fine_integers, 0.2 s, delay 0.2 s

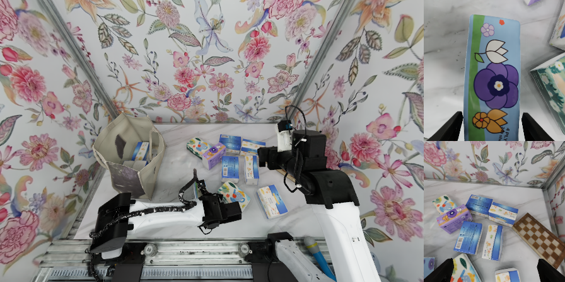R 273 -278 336, 80 8 -60, 9 -100 0, 94. L 158 -32 91, 48 13 -87, 27 -96 0, 70. Camera -59 -61 793, 64 0 -77, 0 -100 0
27330,-27848,33580,-27649,-1254,-13920,9437,15839,-3212,9150,-29425,-4113,-7896,7049

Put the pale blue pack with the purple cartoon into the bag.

27327,-27850,33574,-27654,-1251,-13905,9520,15983,-2958,8814,-29375,-4088,-7873,4692
